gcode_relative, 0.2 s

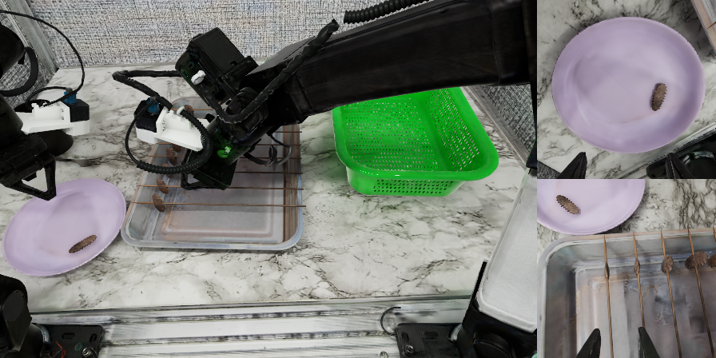R 228 93 111, 11 61 -78, 99 -14 4, 26. L 205 319 128, -1 0 -100, -64 -77 0, 58. Camera -124 -39 500, 66 2 -75, 0 -100 -2

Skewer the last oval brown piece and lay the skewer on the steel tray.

T1 G91 G1 X12.1 Y-18.8 Z5.6 A-0.1 B1.1 C-7.0 S26.1
T2 G91 G1 X-1.5 Y-1.9 Z-3.1 A0.0 B-0.1 C3.9 S57.5
